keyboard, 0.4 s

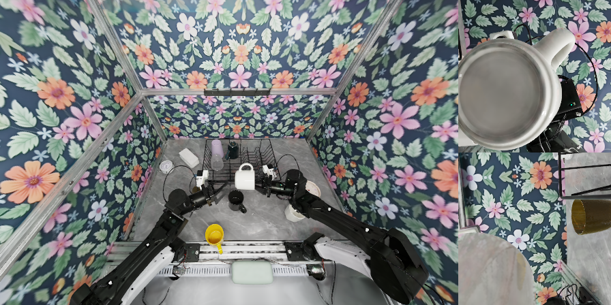R 103 589 295, -95 18 27, 17 98 -3, 8. L -18 534 251, 90 -4 43, 1 -99 -11, 94. Camera 801, 0 77 63, 100 0 0

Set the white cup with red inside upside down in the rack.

R> a6 f5 s3 k2 j1 x8 L> w1
